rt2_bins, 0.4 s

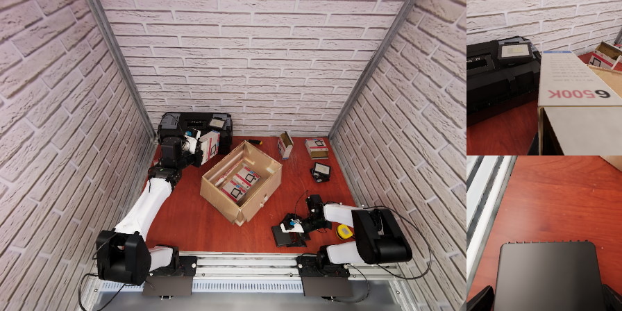R 126 -179 20, -13 70 -70, 99 17 -1, 93. L 398 196 283, 81 -44 -38, -46 -89 5, 3. Camera -128 71 893, 63 -1 -78, 0 -100 2

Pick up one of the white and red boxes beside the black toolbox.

0 128 128 150 128 128 128 0 128 128 128 128 128 128 252
